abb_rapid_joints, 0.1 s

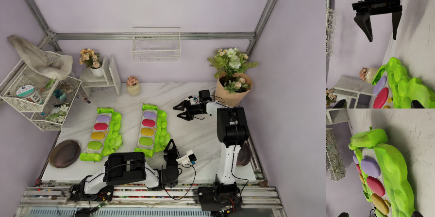R joints 5 119 76 -18 -62 40, 428 -113 91, 14 90 -41, -20 -38 -90, 61. L joints -83 130 54 76 -78 74, 216 -86 97, 100 -7 -2, -4 -27 -96, 61. Camera -139 -46 894, 59 2 -81, 2 -100 -1
T_ROB_R: MoveAbsJ [4.8,119.3,76.0,-17.5,-62.5,40.0], vmax, fine, tool0;
T_ROB_R: g_MoveTo 61.0;
T_ROB_L: MoveAbsJ [-82.8,129.8,54.3,76.2,-78.3,74.4], vmax, fine, tool0;
T_ROB_L: g_MoveTo 60.7;

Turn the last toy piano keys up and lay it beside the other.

T_ROB_R: MoveAbsJ [4.8,119.7,75.8,-17.8,-62.3,40.4], vmax, fine, tool0;
T_ROB_R: g_MoveTo 62.0;
T_ROB_L: g_MoveTo 61.8;
